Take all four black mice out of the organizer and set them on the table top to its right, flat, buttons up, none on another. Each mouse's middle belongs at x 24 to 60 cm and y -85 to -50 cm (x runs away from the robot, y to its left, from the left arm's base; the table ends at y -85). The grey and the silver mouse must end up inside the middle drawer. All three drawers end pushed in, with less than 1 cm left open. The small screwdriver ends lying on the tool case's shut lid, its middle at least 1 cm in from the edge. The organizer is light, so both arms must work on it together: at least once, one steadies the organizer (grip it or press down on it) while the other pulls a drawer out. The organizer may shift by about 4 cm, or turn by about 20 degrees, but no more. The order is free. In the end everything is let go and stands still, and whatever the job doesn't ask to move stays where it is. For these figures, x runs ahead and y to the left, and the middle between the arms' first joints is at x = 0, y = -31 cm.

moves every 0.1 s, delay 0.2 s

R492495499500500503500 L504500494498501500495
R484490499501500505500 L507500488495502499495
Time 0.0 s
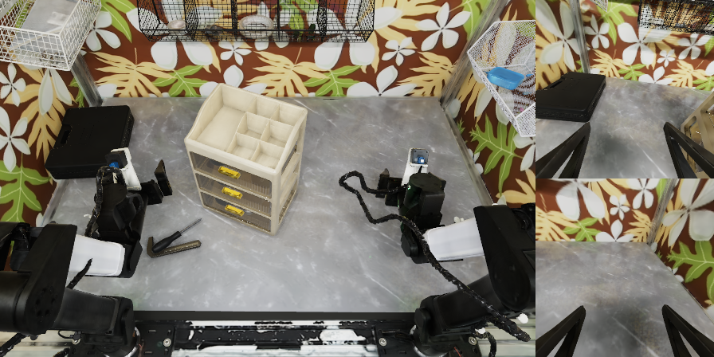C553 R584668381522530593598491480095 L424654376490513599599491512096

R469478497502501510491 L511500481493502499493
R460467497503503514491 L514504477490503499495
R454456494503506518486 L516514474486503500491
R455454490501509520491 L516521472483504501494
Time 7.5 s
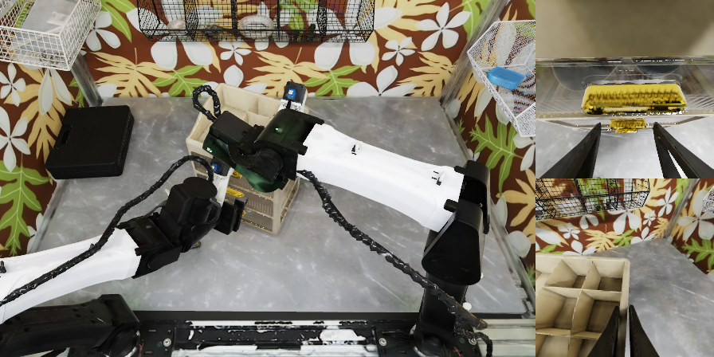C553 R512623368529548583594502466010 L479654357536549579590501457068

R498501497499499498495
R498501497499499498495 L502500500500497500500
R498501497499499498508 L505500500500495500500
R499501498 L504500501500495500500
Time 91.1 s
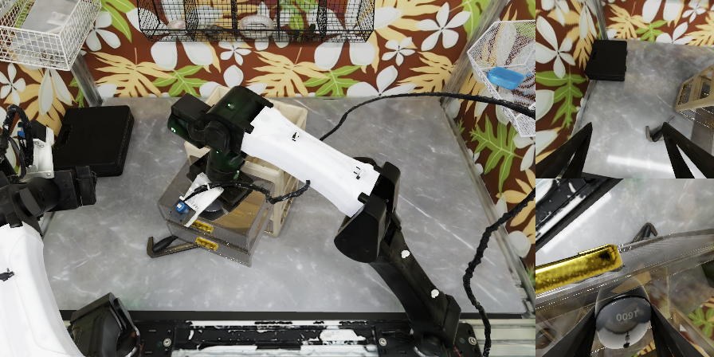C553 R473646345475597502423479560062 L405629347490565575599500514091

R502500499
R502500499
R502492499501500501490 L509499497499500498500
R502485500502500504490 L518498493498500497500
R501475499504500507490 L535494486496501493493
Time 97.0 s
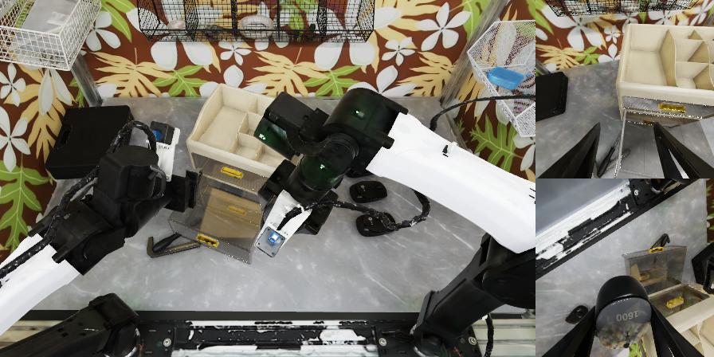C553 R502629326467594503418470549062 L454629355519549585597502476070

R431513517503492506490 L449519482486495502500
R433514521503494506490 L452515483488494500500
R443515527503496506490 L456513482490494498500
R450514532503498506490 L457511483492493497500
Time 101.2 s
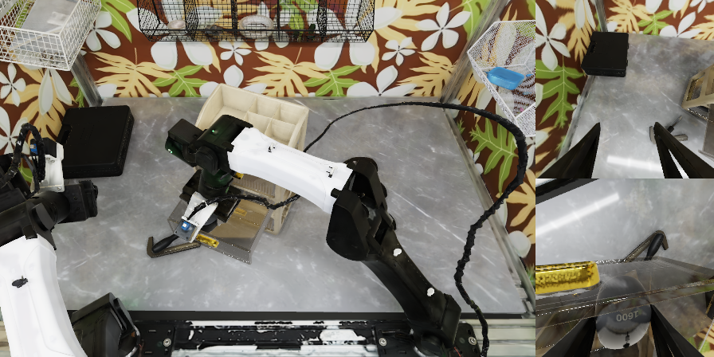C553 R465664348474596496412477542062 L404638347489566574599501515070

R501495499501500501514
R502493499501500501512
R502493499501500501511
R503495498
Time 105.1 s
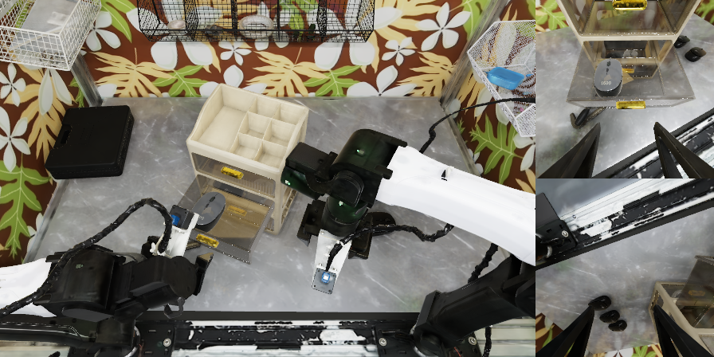C553 R528647321498600499406498533073 L465651324531563572592501460070

R500505503 L520503539506503500500
R500504503 L525504542507505501500
R500503502 L527503545508507501500
R499503501 L527502544508507500500
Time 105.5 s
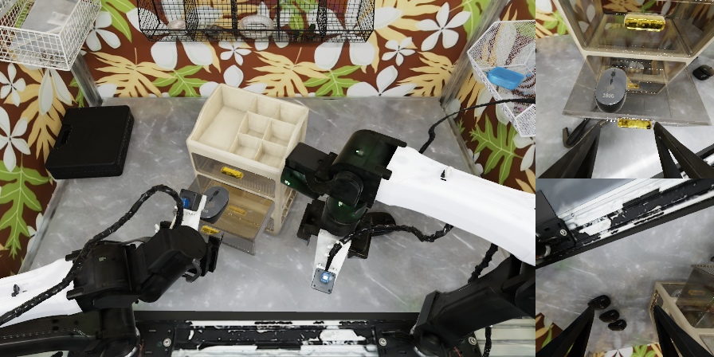C553 R528647322498600499406498533073 L468652336527558577595498468070

R499502501 L526499542508507499500
L522498535508506498500
L520494530508506497500
L516490524507505497500
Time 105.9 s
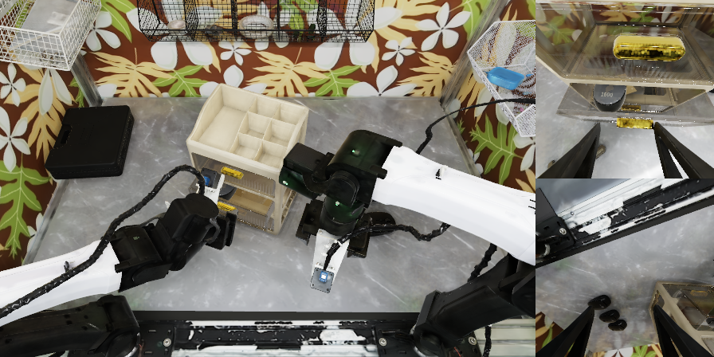C553 R528648322499600499406499533073 L474655350527556579594501466070

L514488521507504497500
L510489514506503498500
L506490508505502498500
L503492504504501499500
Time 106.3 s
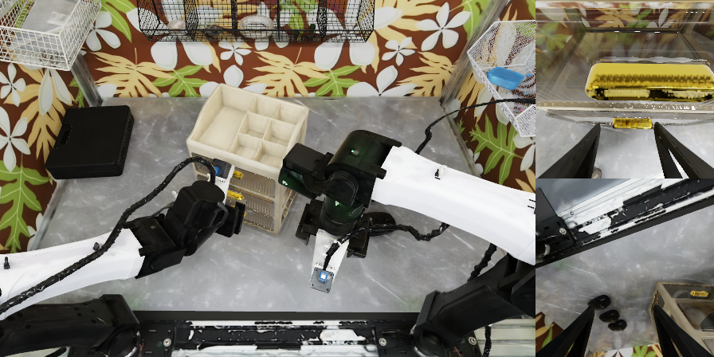C553 R528648322499600499406500533073 L478656357530553579593501464070

L502493504503501499500
L501494503
L501494503
L501495503
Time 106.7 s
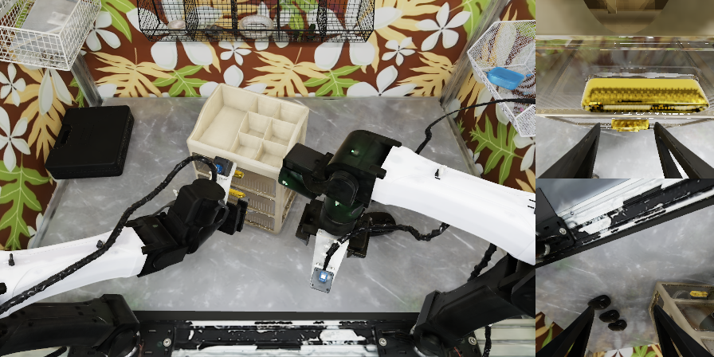C553 R528648322499600499406500533073 L479655358531551580593501463070

L501496502
L500497502
L500498501
L500498501
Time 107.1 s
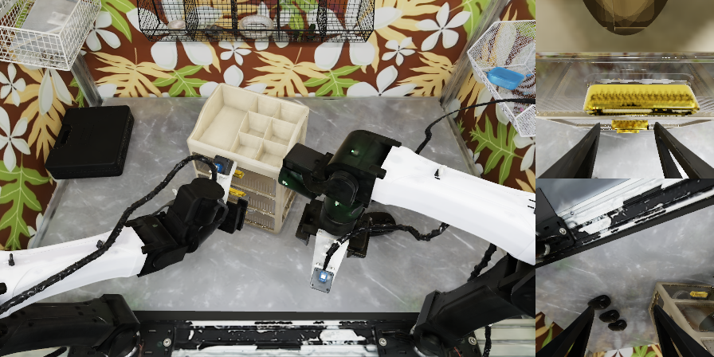C553 R528648322499600499406500533073 L480654358532550580593501462070

hold
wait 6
L497497493
L494496486
L485498475499503504500
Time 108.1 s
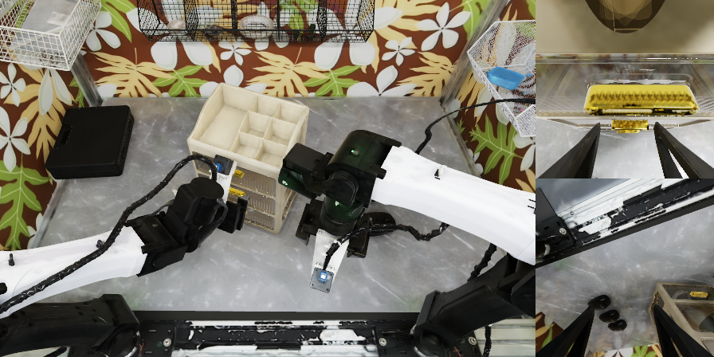C553 R528648322499600499406500533073 L480654358532550581592502462070

L475509465495506510500
L459531466488513522489
L449551469482521532489
L447563473477524534486
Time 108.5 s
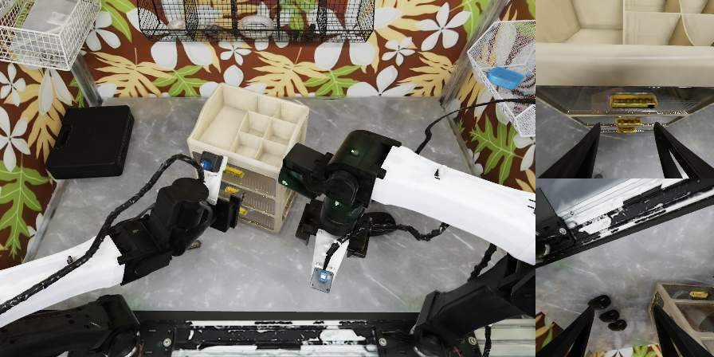C553 R528648322499600499406500533073 L477644354537542583591500459068

L453565469475527531491
L464558465475528522490
L468549465476527515494
L472541465479524507500
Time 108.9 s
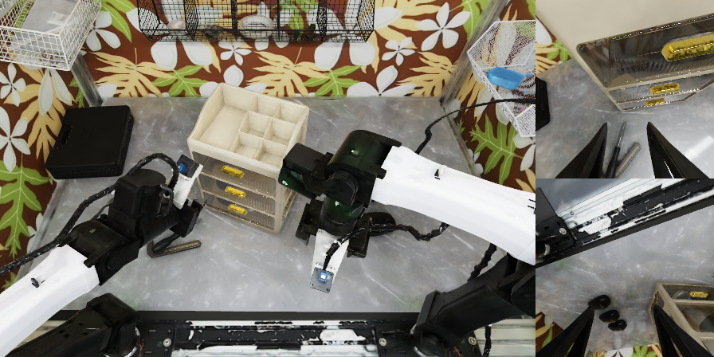C553 R528648322499600499406500533073 L458652353532559574585517450051

L474535466480521502500
L477532464481517497500
L479530463482514494500
L486524464485511491500
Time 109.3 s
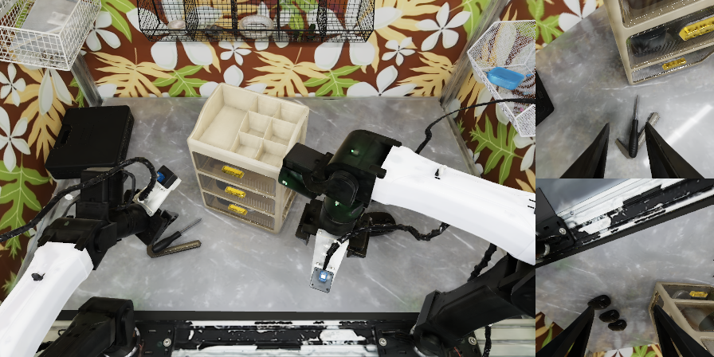C553 R528648322499600499406500533073 L443661350532572561577517439047

L494520466486510490500
L506514471489509490500
L514509476491508491500
L517507479492507492500
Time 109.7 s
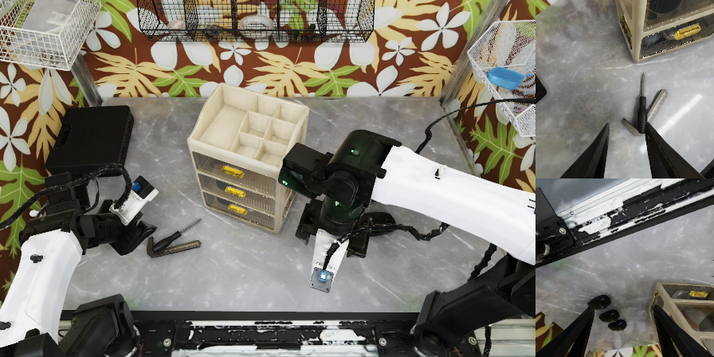C553 R528648322499600499406499533073 L432666345535577553576510435047

L516507481492505492500
L515507482491503493500
L514507483491502493500
L512507484492502494500
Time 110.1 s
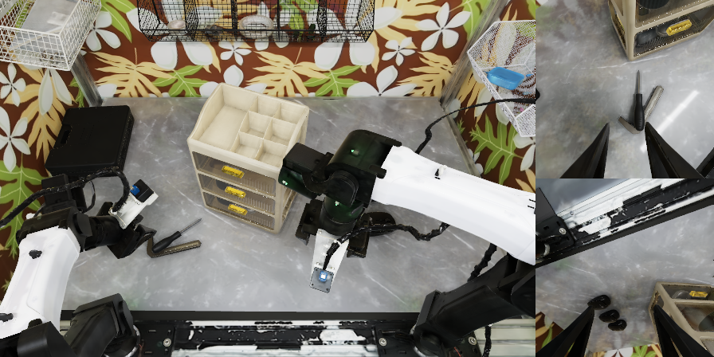C553 R528648322499600499406499533073 L433667344539577551572509432047

L509506487493501495500
L506505490495500496500
L504505493496500498500
L502504496
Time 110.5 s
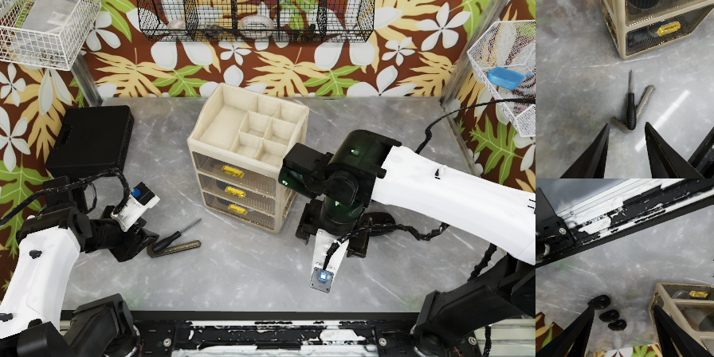C553 R528648322499600499406499533073 L435667341543577547572503430047

L501504498
L500503499
L499502499
hold
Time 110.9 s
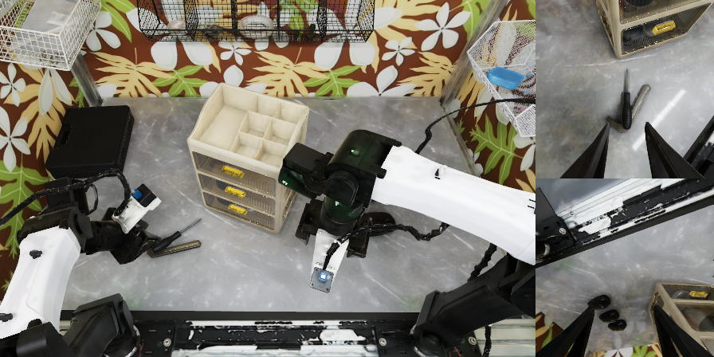C553 R528648322499600499406499533073 L436668340544578545571500430047

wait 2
L501508502
L503515503
L504522505
L503524508502500501500
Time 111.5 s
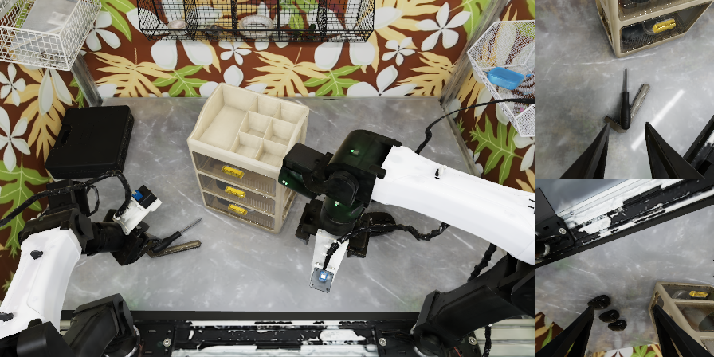C553 R528648322499600499406499533073 L437670339545578544571499430047

L499522510503500502500
L497520510504499503500
L495516511505499503500
L495514510505499503500
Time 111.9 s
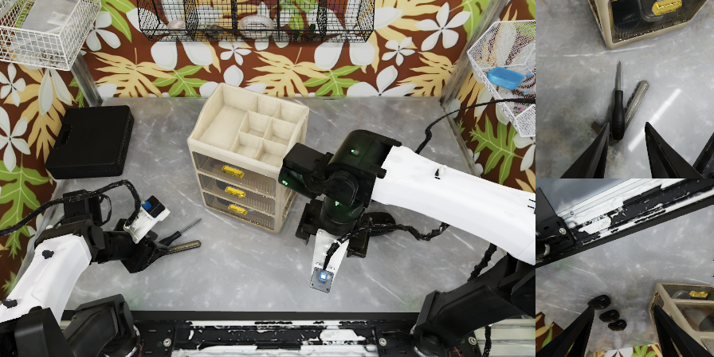C553 R528648322499600499406500533073 L439678338547578542571495429047

L495508510504499503500
L496503509504499503500
L495499508503500503500
L496500506502500502500
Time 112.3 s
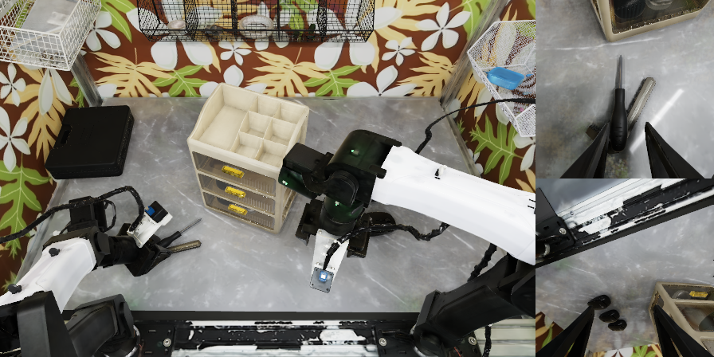C553 R528648322499600499406500533073 L439683339546578543571496430047

L496500504
L497499505502500502500
L497499504
L498499503
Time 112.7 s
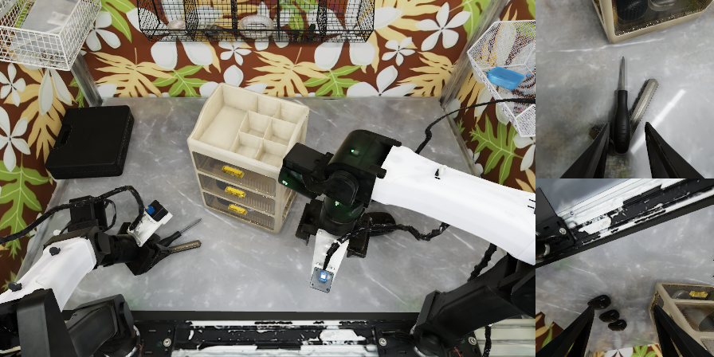C553 R528648322499600499406500533073 L439683340546577544571498430047

L498499502
L499499502
L499499502
L499499501
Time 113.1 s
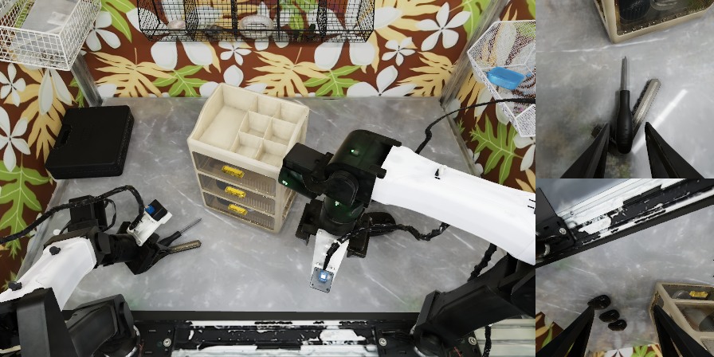C553 R528648322499600499406500533073 L438683341545578544571499430047

L500498501
L500498501
hold
hold
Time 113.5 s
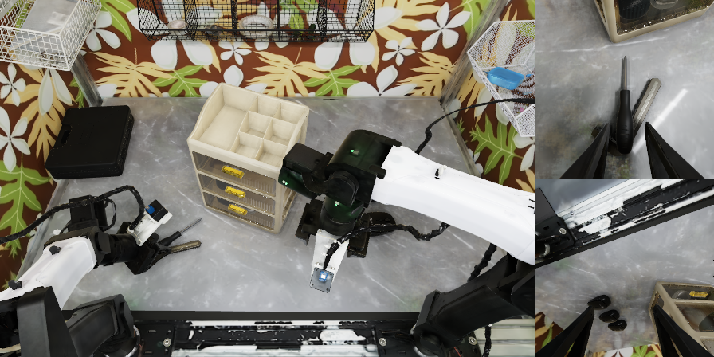C553 R528648322499600499406500533073 L438683341545578544571499430047

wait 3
L500500499500500500494
L500500499500500500494
L500501499500500500488
L501501499499500500488
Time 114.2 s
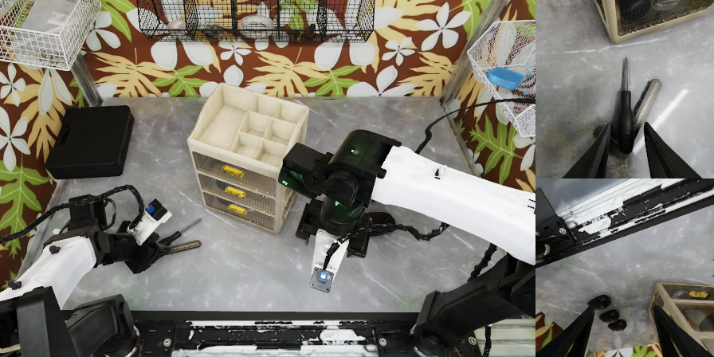C553 R528648322499600499406500533073 L438683341545578545571500429043

L501501499499500500488
L500501499500500500488
L500501500500499500488
L500501500500500500488
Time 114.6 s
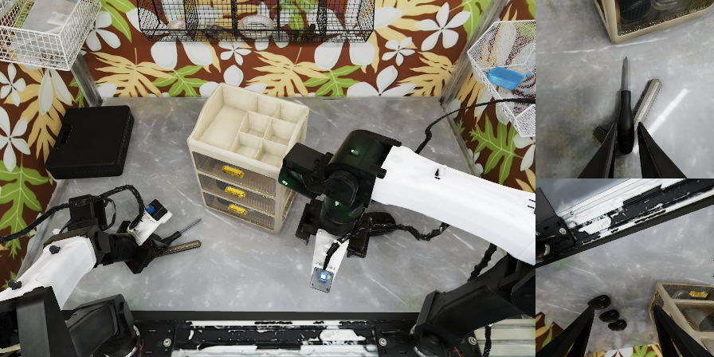C553 R528648322499600499406500533073 L438683341545578544571500429026

L501501499499500500488
L500501500499499500494
L500492500500499500494
L500484500500500500494
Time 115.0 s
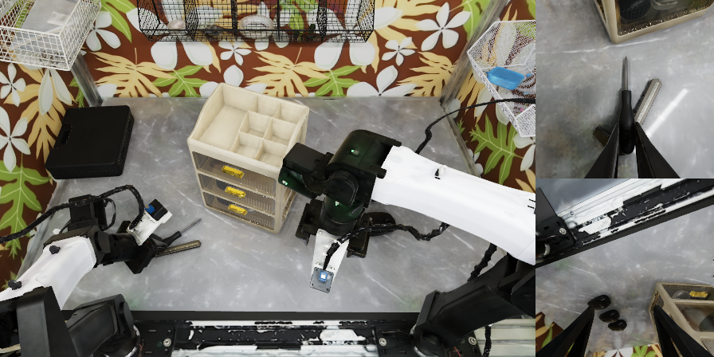C553 R528648322499600499406500533073 L438683341545578544571500429021

L489476509499494499504
L478470519498488498500
L463474531497480497500
L454479539496476496500
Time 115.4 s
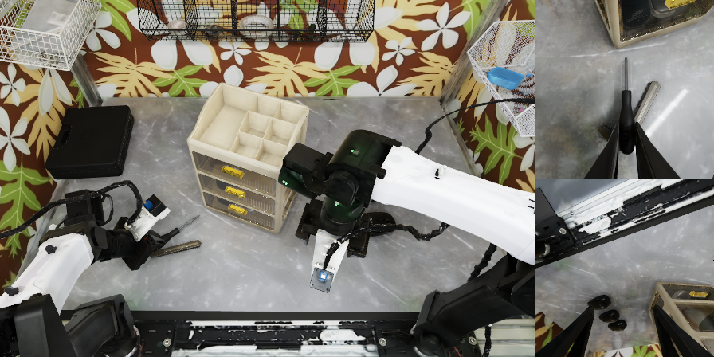C553 R528648322499600499406500533073 L437678343543578546572501431021

L450484545496475496500
L448481551500476498500
L448477557504478501500
L448476560505479503500
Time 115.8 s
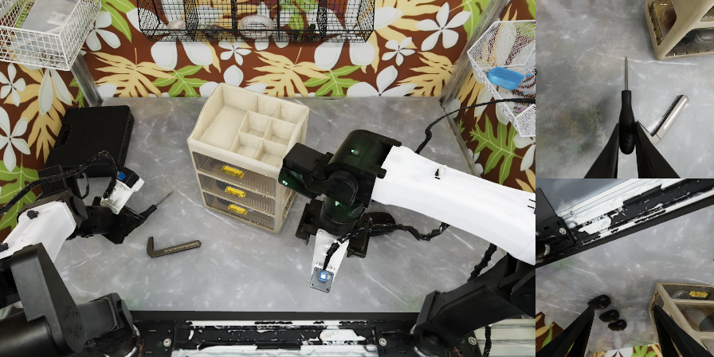C553 R528648322499600499406500533073 L423673354535580550586494449021

L448479561505480503500
L447481561505480503500
L446483561505480502500
L446484562506480502500
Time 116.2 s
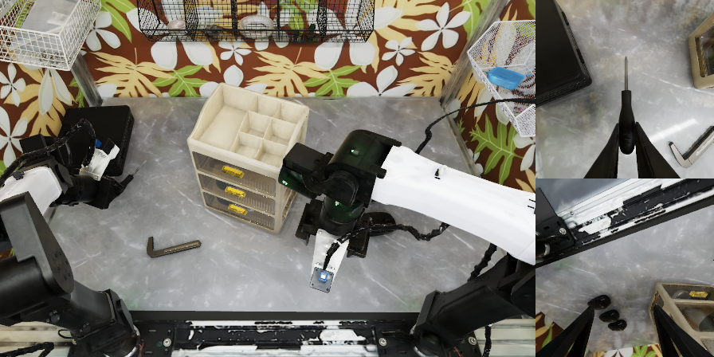C553 R528648322499600499406500533073 L407667372523579557594497467021

L445488561506480502500
L445491560505480501500
L449497552505482501500
L454502545504484500500
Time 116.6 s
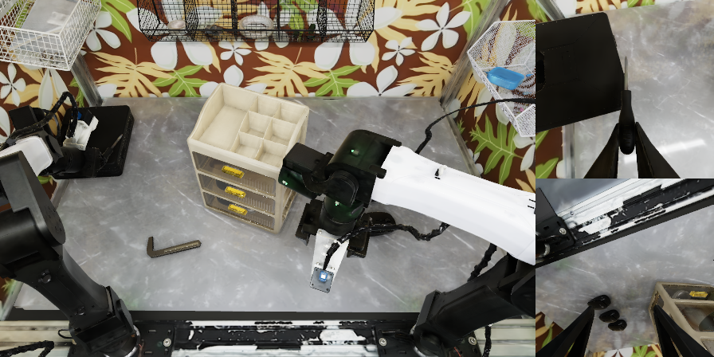C553 R528648322499600499406500533073 L392664391511578561599499484021

L469510528504488500500
L480516516503492500500
L488515508503495501500
L491515505503497501500
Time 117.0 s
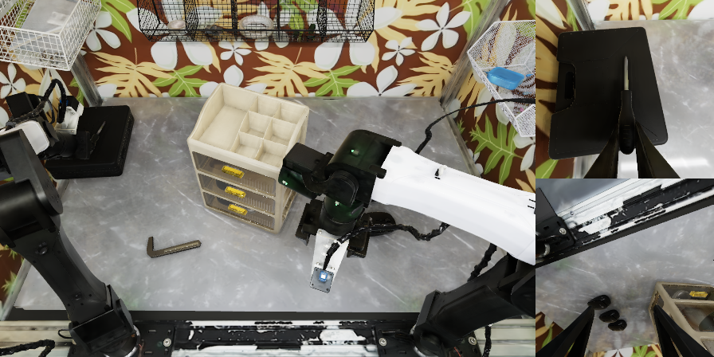C553 R528648322499600499406500533073 L381667403503578563600499497021

L493512503503498501500
L494511501
L495510499
L495509499
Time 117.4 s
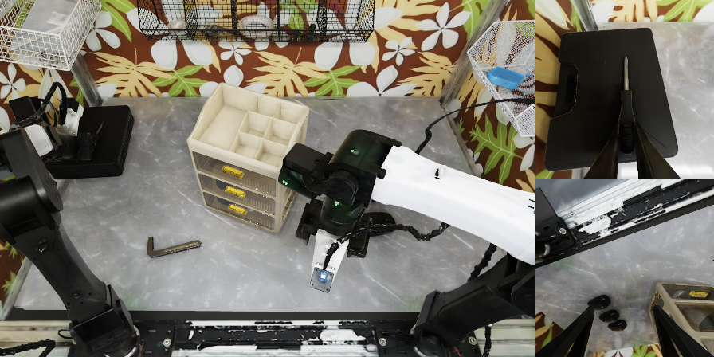C553 R528648322499600499406500533073 L379669405501576566600500498021

L495508498499498499515
L496508497499498499515
L498505497499498499511
hold
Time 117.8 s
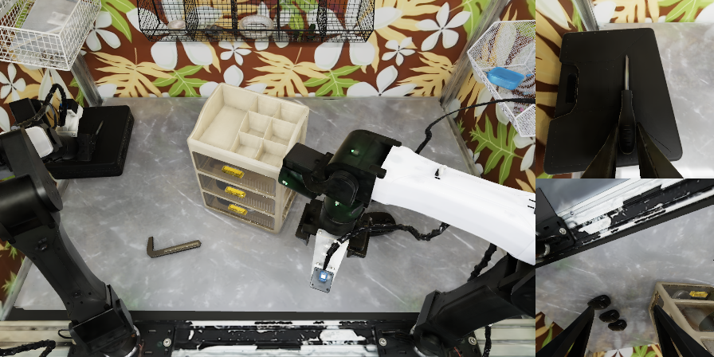C553 R528648322499600499406500533073 L378671405501575566600500499030

L499497502
L500497501
L500497502
L500497501
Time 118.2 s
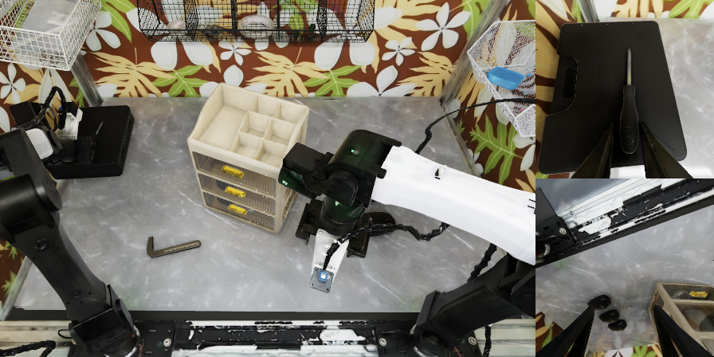C553 R528648322499600499406500533073 L378672404500576565600499501035

L500498501
L500498501
L500498501
L500498501
L501498501
L500498501
L500498501
L500491495
L500483489
L507473479
L513464470501501500500
L535468465503502498508
L553479464504503496508
L567493462503503494511
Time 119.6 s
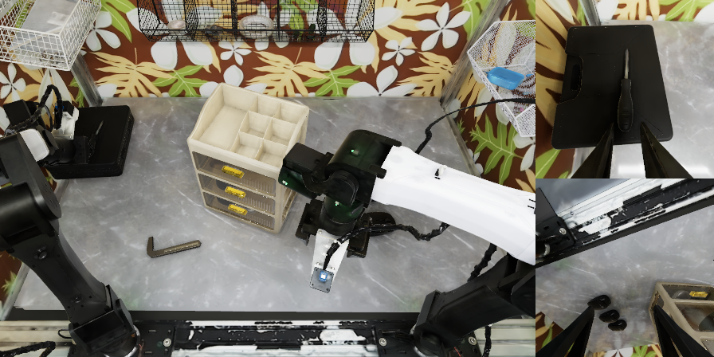C553 R528648322499600499406500533073 L380666398499575566600500502037

L572495467505504494508
L567493468507503495511
L562491468509502496507
L560491468509503497510
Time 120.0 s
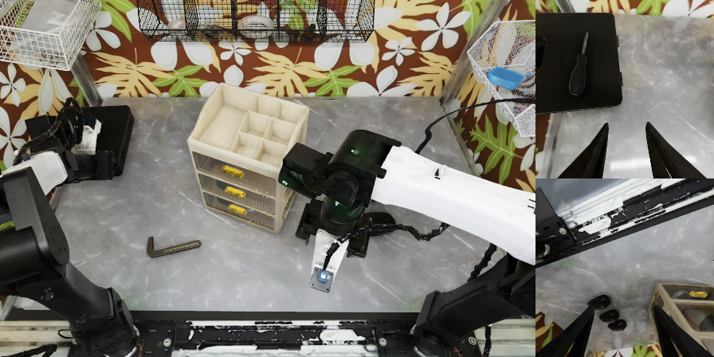C553 R528648322499600499406500533073 L402665385507575566600494496051

L560493468510503497507
L559496468510504498509
L559498467510505499506
L557500469510505500500
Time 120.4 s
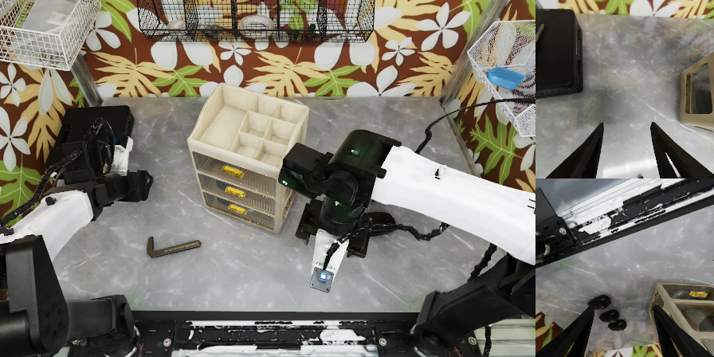C553 R528648322499600499406500533073 L424665373514569571599492488063

L555500471511505501500
L551502474511504502500
L548502478511503502500
L546503482512501501500
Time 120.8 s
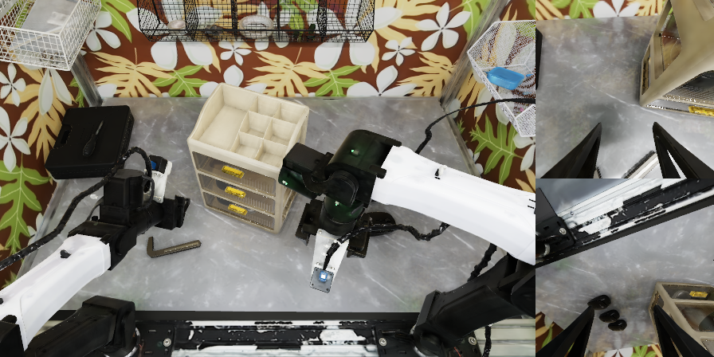C553 R528648322499600499406500533073 L447666360525563573596494472067

L547502485513500500500
L544501492513498498500
L540500499512496497500
L528496514511494495500
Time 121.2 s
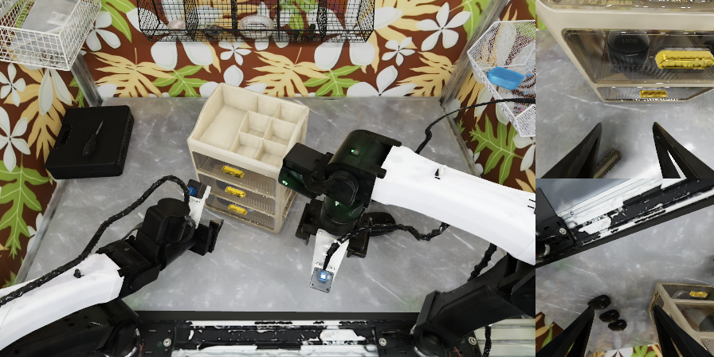C553 R528648322499600499406500533073 L467670351533558574591500459067

L520491524510494494500
L514484531509494492500
L515481531508496492500
L512481524507497494500
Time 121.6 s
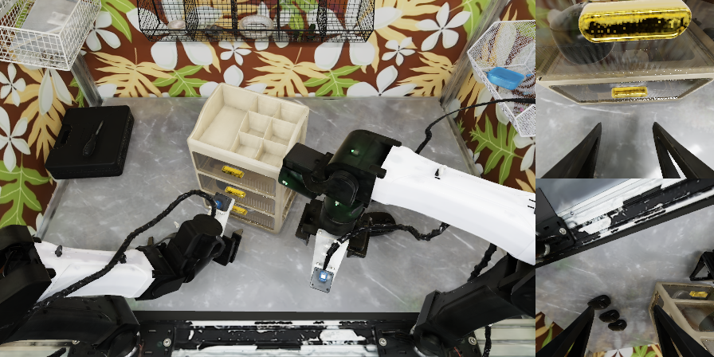C553 R528648322499600499406500533073 L476676351532557576591504459067

L508485514506499495500
L505488508504500497500
L503490506503500498500
L502493504
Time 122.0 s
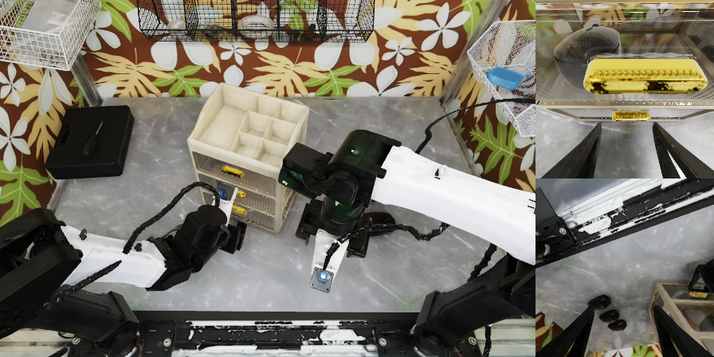C553 R528648322499600499406500533073 L479674356532552580593502462067

L503493504
L503493504
L502494503
L501496502
hold
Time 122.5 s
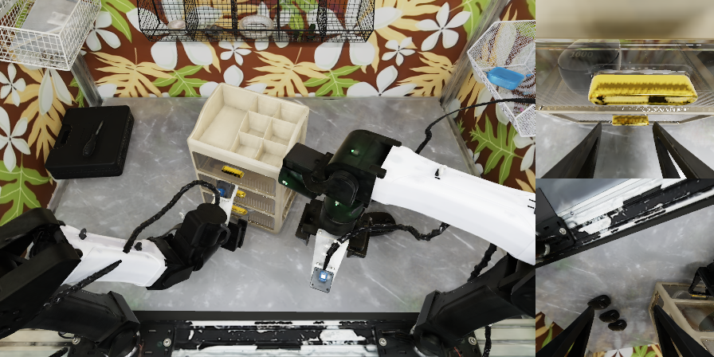C553 R528648322499600499406500533073 L479672357532550580593501462067

hold
L502499501
L504499501500501500500
L504500501
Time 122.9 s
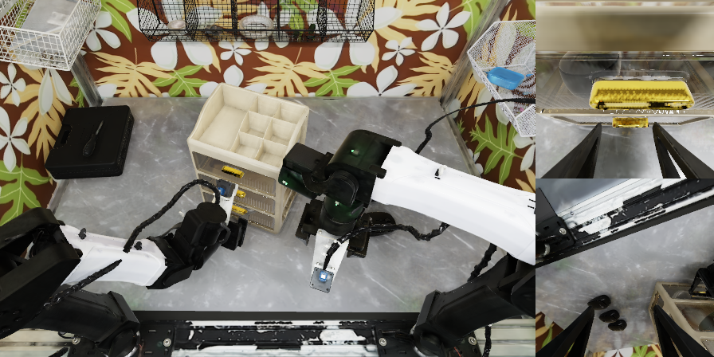C553 R528648322499600499406500533073 L479672358532550581593502462067

L503501500
L501503500500501500460
L501503500500501500460
L501503500500500501460
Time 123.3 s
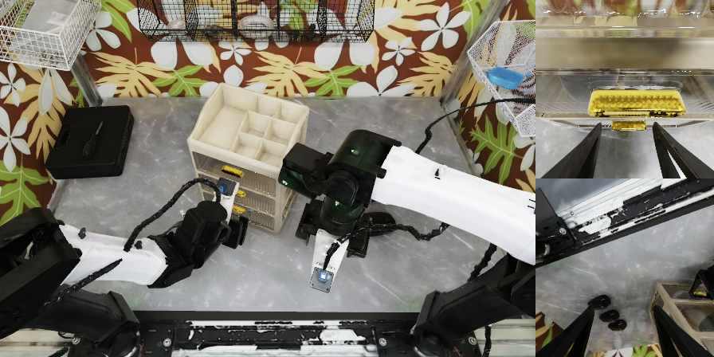C553 R528648322499600499406500533073 L480671358533549581592501462058

L500503500500500501460
L496503490499500501460
L491504481497500502460
L484504469496499503490
